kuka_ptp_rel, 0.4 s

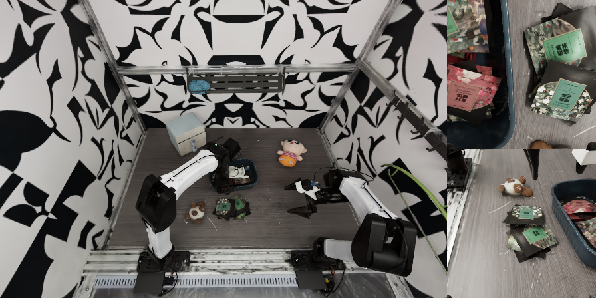R joints -13 75 48 -81 -66 -110, 183 -189 185, 7 91 -40, 100 -8 0, 86. L joints -39 104 91 -68 5 45, 278 57 144, 6 -15 -99, -99 -11 -4, 86. Camera -124 71 883, 63 -1 -78, -1 -100 0

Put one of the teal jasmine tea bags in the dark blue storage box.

R: GRIP(87.8)
L: PTP_REL {A1 -0.39, A2 -4.64, A3 -4.42, A4 -1.43, A5 0.85, A6 4.39}
L: GRIP(87.8)
